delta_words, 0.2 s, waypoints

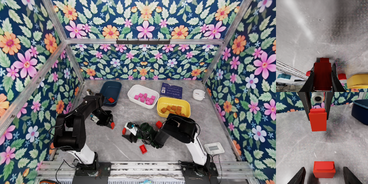R -83 847 373, -89 32 32, 34 1 94, 66. L -179 790 396, 39 92 -11, 29 -1 96, 31. Camera 875, 0 76 65, 100 0 0

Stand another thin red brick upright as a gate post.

R right 1 near 1 tipaway 0 close 1 L right 29 down 26 away 5 cw 1 close 31
